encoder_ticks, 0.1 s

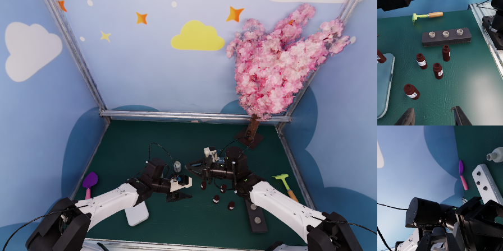R joints 31 79 48 15 -46 86, 287 -7 252, 24 95 -20, -21 -15 -97, 17. L joints -34 88 46 2 46 38, 240 -6 143, 3 -89 -46, -100 1 -9, 45. Camera -56 -1 860, 68 0 -73, -1 -100 0
2402,2950,2595,2215,1530,3030,17,1662,3052,2566,2071,2571,2476,45

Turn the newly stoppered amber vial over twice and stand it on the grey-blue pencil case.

2397,3025,2698,2009,1599,2981,0,1611,3079,2465,2339,2402,2313,46
